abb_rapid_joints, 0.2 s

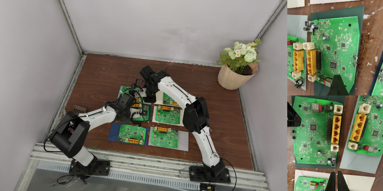R joints 39 135 126 -67 -8 -56, 375 37 79, 3 23 -97, 99 11 6, 5. L joints -33 90 47 -20 0 58, 298 117 42, 39 -25 -89, -92 -4 -39, 2. Camera -149 36 959, 54 2 -84, 5 -100 2
T_ROB_R: MoveAbsJ [38.7,135.5,125.9,-66.7,-8.5,-55.7], vmax, fine, tool0;
T_ROB_R: g_MoveTo 4.6;
T_ROB_L: MoveAbsJ [-33.0,89.5,47.0,-19.9,-0.5,58.1], vmax, fine, tool0;
T_ROB_L: g_MoveTo 1.9;

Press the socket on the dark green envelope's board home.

T_ROB_R: MoveAbsJ [40.0,137.1,127.4,-65.0,-9.5,-49.9], vmax, fine, tool0;
T_ROB_R: g_MoveTo 3.7;
T_ROB_L: MoveAbsJ [-33.1,88.7,46.4,-19.6,-2.2,57.8], vmax, fine, tool0;
T_ROB_L: g_MoveTo 2.2;
